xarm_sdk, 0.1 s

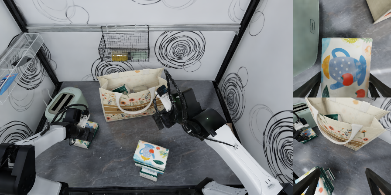R 277 -130 308, 63 39 -67, 57 -82 7, 93. L 314 277 51, 41 0 -91, -20 -98 -9, 94. Camera -127 -51 879, 64 -1 -77, -1 -100 1
right.set_servo_cartesian([276.8, -130.1, 308.0, 174.3, -47.9, 39.4])
right.set_gripper_position(845)
left.set_servo_cartesian([313.8, 276.8, 51.3, -174.6, -23.4, -14.0])
left.set_gripper_position(847)

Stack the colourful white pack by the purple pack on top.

right.set_servo_cartesian([303.0, -142.0, 341.7, 176.1, -55.3, 31.2])
right.set_gripper_position(850)
left.set_servo_cartesian([315.0, 272.2, 44.8, -179.1, -23.9, -13.3])
left.set_gripper_position(850)
